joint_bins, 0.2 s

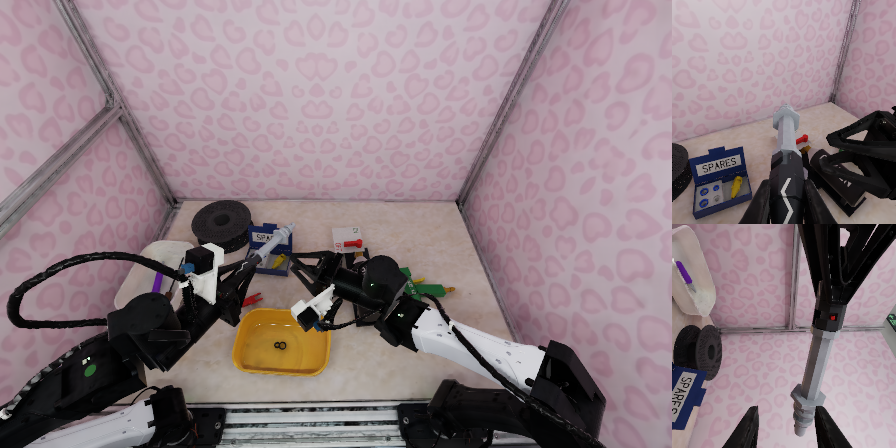R joints 47 70 41 31 -19 -89, 238 30 317, 41 91 4, -2 -4 100, 38. L joints -60 36 47 -17 -29 -6, 200 122 357, 85 -51 -11, -50 -86 6, 22. Camera -105 -28 828, 66 -4 -75, -2 -100 3

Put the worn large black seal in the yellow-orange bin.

128 128 128 128 128 128 107 104 127 104 140 122 133 0
